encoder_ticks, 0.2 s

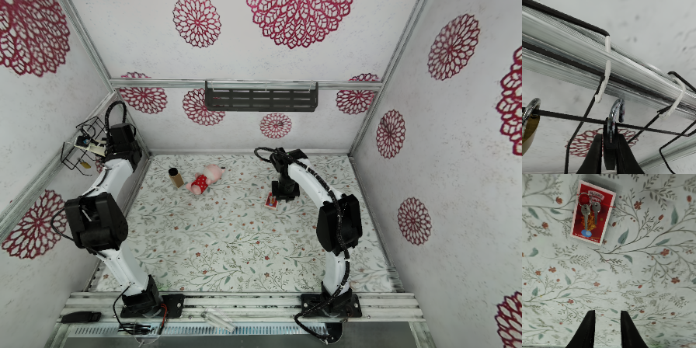R joints 23 112 101 -79 -1 23, 347 -153 149, 6 2 -100, 1 -100 -2, 23. L joints 12 110 94 -7 -61 -50, 460 554 312, 27 95 -18, 86 -15 49, 12. Camera -135 -57 878, 65 -1 -76, 0 -100 1
2314,3317,3202,1151,2036,2309,23,2187,3294,3116,1966,1357,1483,12

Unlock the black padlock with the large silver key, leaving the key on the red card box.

2313,3283,3184,1129,2037,2307,22,2187,3288,3109,1979,1360,1487,0
